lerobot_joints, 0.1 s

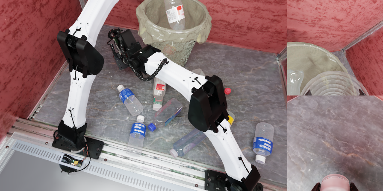R joints 57 140 131 -32 13 6, 383 224 142, 58 49 -65, 69 -72 8, 30. L joints -13 131 153 -45 34 -30, 555 78 382, 62 -72 -32, -42 -64 64, 51. Camera -120 2 701, 51 13 -85, 25 -97 0
{"right_j1.pos": 57.3, "right_j2.pos": 140.3, "right_j3.pos": 131.1, "right_j4.pos": -32.2, "right_j5.pos": 12.6, "right_j6.pos": 5.8, "right_grip.pos": 33, "left_j1.pos": -12.9, "left_j2.pos": 130.7, "left_j3.pos": 153.3, "left_j4.pos": -44.7, "left_j5.pos": 34.0, "left_j6.pos": -29.9, "left_grip.pos": 56}

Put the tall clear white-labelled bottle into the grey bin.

{"right_j1.pos": 55.2, "right_j2.pos": 153.4, "right_j3.pos": 149.3, "right_j4.pos": -49.5, "right_j5.pos": 3.9, "right_j6.pos": 12.8, "right_grip.pos": 18, "left_j1.pos": -16.8, "left_j2.pos": 135.0, "left_j3.pos": 151.8, "left_j4.pos": -42.3, "left_j5.pos": 25.4, "left_j6.pos": -18.6, "left_grip.pos": 35}
